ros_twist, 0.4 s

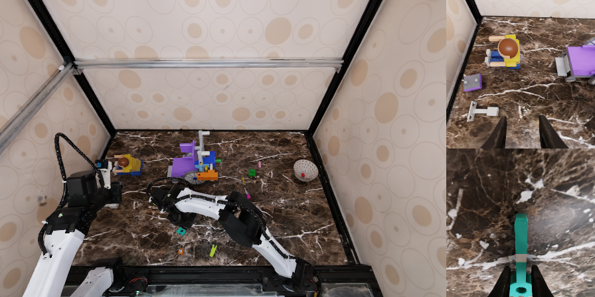R 199 93 20, 1 0 -100, -40 -92 -1, 24. L 270 326 213, 76 4 -65, 5 -100 1, 35. Camera -109 -58 888, 64 -1 -77, 0 -100 1

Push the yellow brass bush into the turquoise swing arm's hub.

right_twist: {linear: {x: -0.003, y: 0.002, z: 0.000}, angular: {x: 0.00, y: 0.00, z: 0.00}}
right_gripper: {position: 0.023}
left_twist: {linear: {x: 0.000, y: 0.000, z: 0.000}, angular: {x: 0.00, y: 0.00, z: 0.00}}
left_gripper: {position: 0.034}
